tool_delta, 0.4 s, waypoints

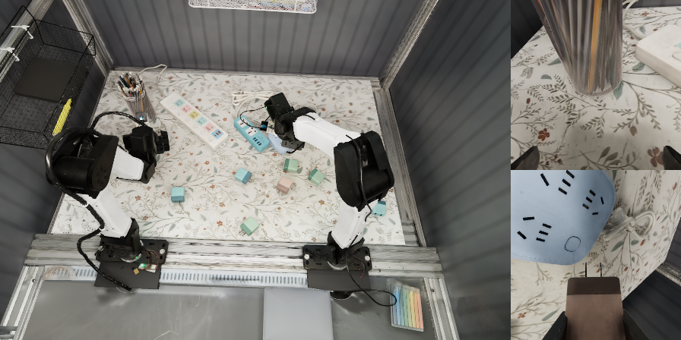R 168 798 568, 36 79 49, 19 -58 79, 39. L -363 851 595, -28 44 85, 96 16 23, 95. Camera 900, 2 88 47, 100 -2 0

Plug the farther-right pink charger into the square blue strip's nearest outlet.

R517503490507493452489 L500500500
